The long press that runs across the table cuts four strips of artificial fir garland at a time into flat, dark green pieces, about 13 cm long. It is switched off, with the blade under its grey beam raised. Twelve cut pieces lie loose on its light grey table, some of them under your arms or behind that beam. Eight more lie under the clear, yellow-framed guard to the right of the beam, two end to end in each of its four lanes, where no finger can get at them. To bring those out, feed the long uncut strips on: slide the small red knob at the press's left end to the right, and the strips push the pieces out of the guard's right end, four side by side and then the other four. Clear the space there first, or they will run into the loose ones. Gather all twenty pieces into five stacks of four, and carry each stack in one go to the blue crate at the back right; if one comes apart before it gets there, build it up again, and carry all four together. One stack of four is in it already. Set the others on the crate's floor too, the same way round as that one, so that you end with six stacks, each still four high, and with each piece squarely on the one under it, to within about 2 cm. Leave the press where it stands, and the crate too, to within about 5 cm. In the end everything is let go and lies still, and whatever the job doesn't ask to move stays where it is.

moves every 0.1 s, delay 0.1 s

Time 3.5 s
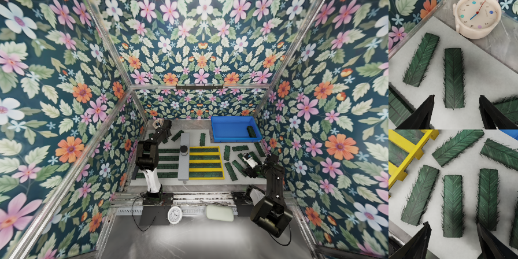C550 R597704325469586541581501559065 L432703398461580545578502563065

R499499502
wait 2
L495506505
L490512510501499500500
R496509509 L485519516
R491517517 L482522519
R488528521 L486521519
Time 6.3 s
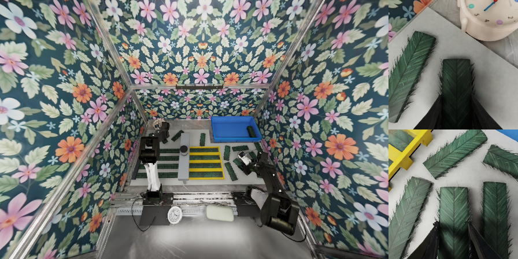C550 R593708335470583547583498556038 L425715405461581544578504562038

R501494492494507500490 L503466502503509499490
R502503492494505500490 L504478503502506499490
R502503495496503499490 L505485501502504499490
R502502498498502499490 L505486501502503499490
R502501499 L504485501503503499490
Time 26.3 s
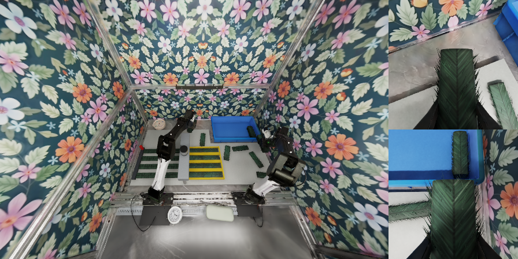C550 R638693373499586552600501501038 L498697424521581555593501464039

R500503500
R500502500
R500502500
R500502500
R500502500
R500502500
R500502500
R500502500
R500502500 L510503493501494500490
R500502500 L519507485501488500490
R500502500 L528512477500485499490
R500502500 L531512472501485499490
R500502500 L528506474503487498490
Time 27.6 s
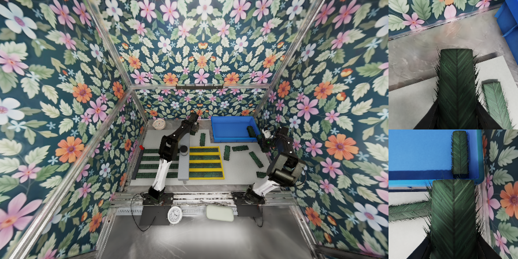C550 R638693373499586551600501501038 L508704417515583554596502471039

R500502500 L522502477505487498490
R500502500 L519498479506489498490
L520494480507490497490
L522493480507492497490
L522493481507492497490
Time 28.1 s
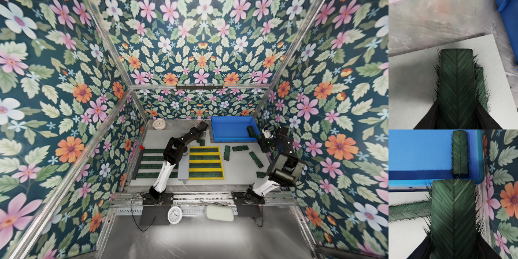C550 R638693373499586551600501501038 L519715405508583555598504480039

R497501513 L516495485506494497490
R495501525 L510501488504495497490
R493499538 L502500492502496498490
R495495545 L499499494
R497492546502502499490 L498499493499500499522
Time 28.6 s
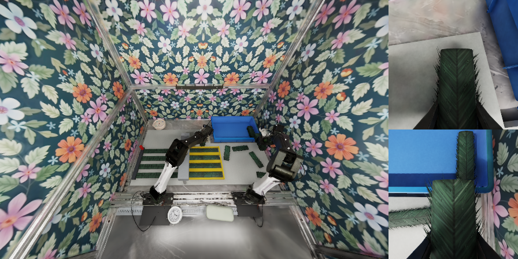C550 R635695384496587550600502504038 L524715403506580560599503486041

R497492545501503499490 L499499493499500499522
R497494544501504499490 L499499493499500499517
R495496542500504500490 L499497495
R494499540499504500490 L499499496
R495499539498504500490 L499499499
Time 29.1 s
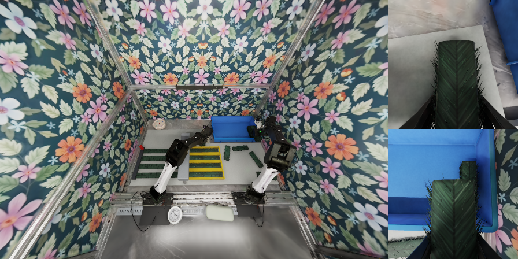C550 R632694402497585552600501504038 L523718401505581558599503486060

R495500539498504500490 L500498500
R494501539498503500490 L500500500
R494506537498503500490 L500500500501501499484
R494511535497503501490 L499500499500501500484
R495522528497503501490 L498500499500500501477
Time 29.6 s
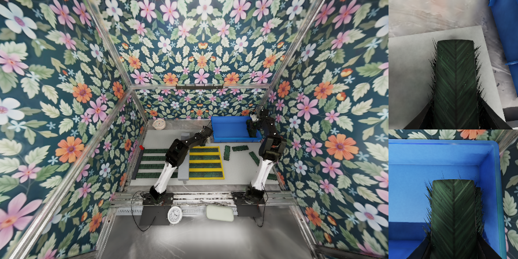C550 R629695420497585553600501504038 L524718401507580560599501486045

R496530523497503501490 L497501498499500501485
R498539512497503500490 L497500499499500501491
R500540510498503499490 L497500499499500501491
R502539507501503499490 L497500499499500501491
R503540506501503499490 L497499499
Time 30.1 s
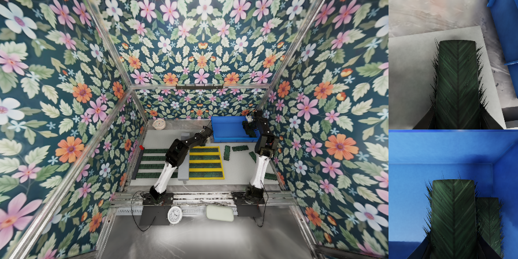C550 R627709426497587549600502503038 L524718401508580560599501486040

R503537504 L497498499499500501519
R503530506502502499490 L497497499499500501519
R503518506503502499490 L497497499500500501514
R502510506503501499490 L498496500
R502505504 L499481500
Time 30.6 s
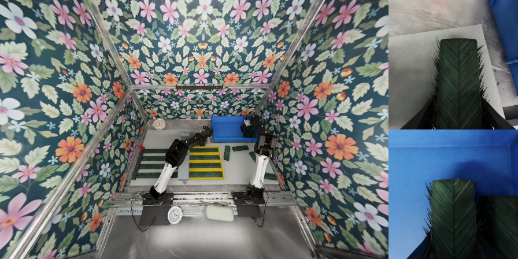C550 R628720426497587550600502502038 L524718401507580559599502486058

R502505503 L499466501
R501507500 L500459502
R501507500 L502446505
R500508499 L502444504503500498500
R500508499 L501447503
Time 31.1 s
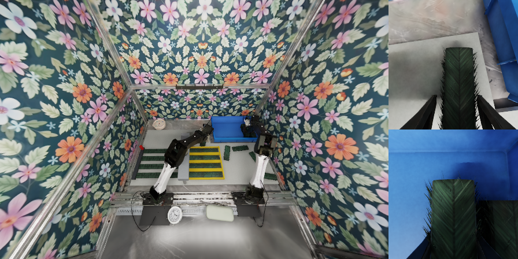C550 R628720427498586551600501502038 L524707401506581559599502486058

R500508498 L500459501
R500508498499501500514 L497468502
R500508498498501500510 L495475503
R500506499499501500507 L494476505
R501505499 L495477507
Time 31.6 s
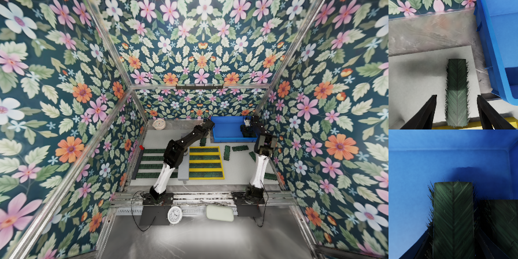C550 R628721427498586551600501502048 L524695401507580559599502486058

R501503499 L495481507
R501503499 L494482508
R500503499 L495483508
R500502499 L496484508
L496484508
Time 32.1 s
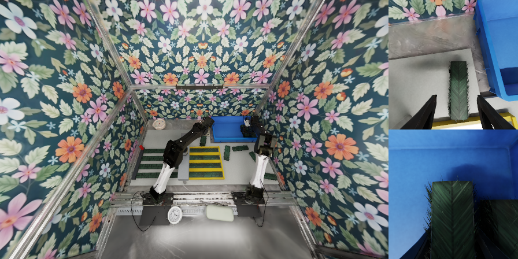C550 R628722427498586551600501501048 L522690401507581559599502486058

L497488508
L497493507
L498495507
L499496507
L499495507
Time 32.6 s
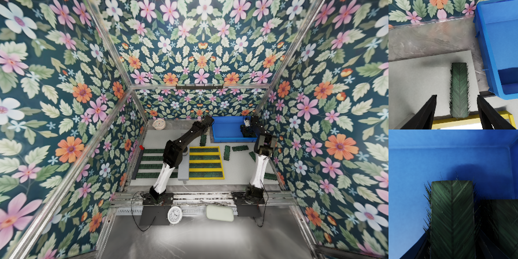C550 R628722427498586551600501501048 L522689402507581558599502486058

L500495507
L500497506
L500501505
L500503503
L501504502
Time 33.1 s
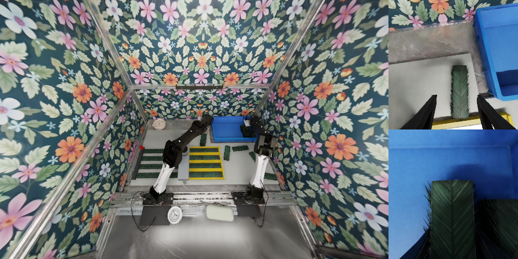C550 R628722427498586551600501501048 L521686403507580560599502486058

L502505501
L502504501
L502504501
L502504501
L501502501
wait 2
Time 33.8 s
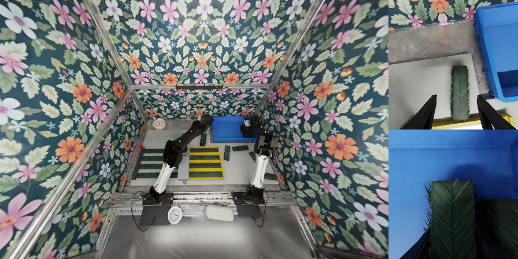C550 R628722427498586551600501501048 L521687403507580560599502486058

hold
R500482500
R500464500
R501442499
R502425500
R502429486502498499500
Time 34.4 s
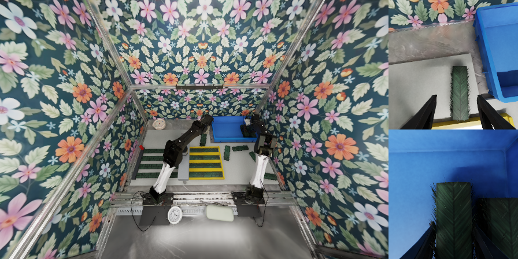C550 R628714427498587549600502501048 L521687403507580560599502486058

R502436471502497499500
R502450459502495499500
R504458455504494499500
R507466457505494499516
R507471462507493499516
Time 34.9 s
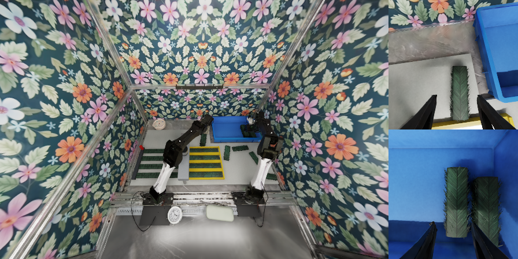C550 R628704409495590543600503504059 L521687403507580560599502486058

R506472466509492498509
R504471467510492498500
R505470467510492498500
R505469468511492498500
R505471467510491498500
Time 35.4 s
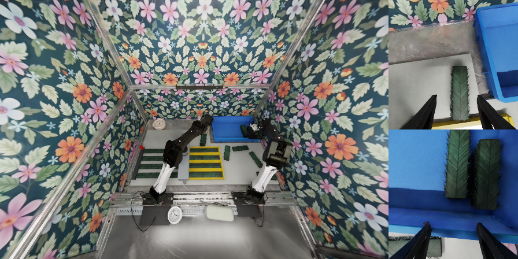C550 R629703393492590543599504510063 L521687403507580560599502486058

R504474465509491498500
R503475465509491498500
R502477464509491498500
R502478464508491498500
R502479464508491498500
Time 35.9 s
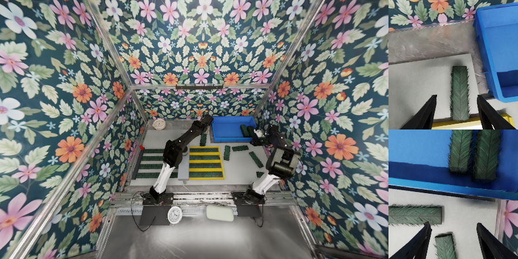C550 R630701376489589544599504516063 L521687403507580560599502486058

R502480462508491499500
R500483459506490499500
R499486459506490499500
R497490461505490499500
R495491473505491500500
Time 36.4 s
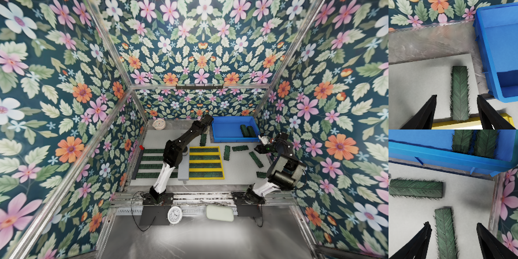C550 R633700360487588546597503522063 L521687403507580560599502486058

R495494478505492500500
R495497482505493500500
R496499480505494500500
R497496485505495499500
R497494490506495499500
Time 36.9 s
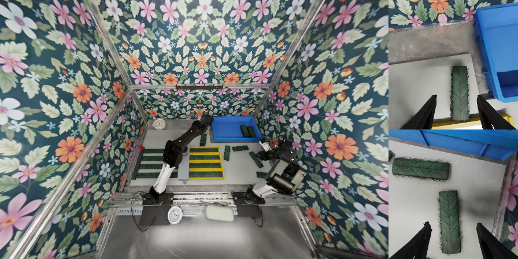C550 R632704351483588545596504527063 L521687403507580560599502486058

R497493493506495499500
R498494494506496499500
R499493495506497499500
R499493496506497498500
R500492497506497498500
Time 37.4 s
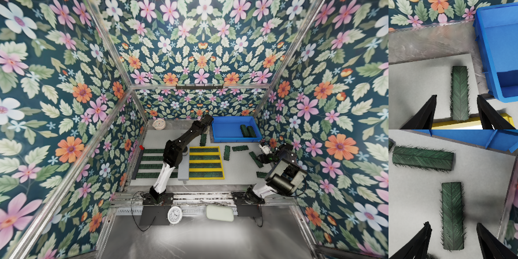C550 R632706347481588544595505530063 L521687403507580560599502486058

R500492498506497498500
R500490500506498498500
R500489501506498499500
R500488502506498499500
R500487502506499499500
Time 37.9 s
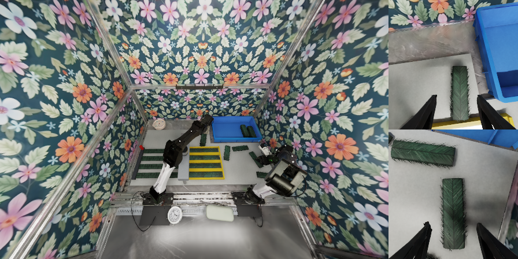C550 R632707346481588544595505531063 L521687403507580560599502486058

R500488503506499499500
R499488503506499499500
R499489502505499499500
R499493501503499499500
R499498500
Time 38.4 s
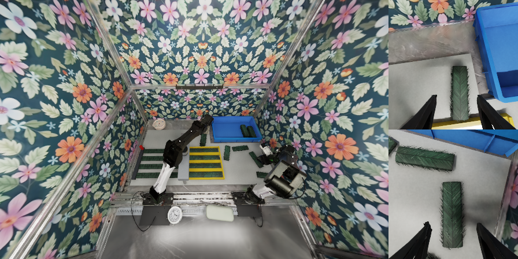C550 R632704346482586549595501532063 L521687403507580560599502486058

hold
hold
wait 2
L490501506499500500500
L479501512
L468501519
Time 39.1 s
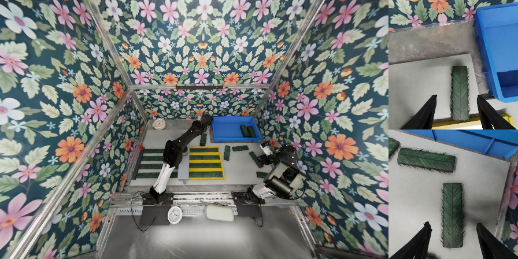C550 R632704346482585549595502532063 L520687405508580559599501486058

L462501523499500501500
L462502521
L465501519
L466501514499503500500
L465500512
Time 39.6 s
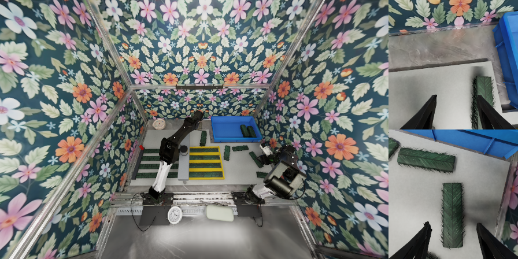C550 R632704346482585549595502532063 L503689415505581558599502489058

L463498507
L461493504501503499500
R498509505 L461487499503503499500
R496519510 L462480497505503498500
R496527512 L463477496506504498500
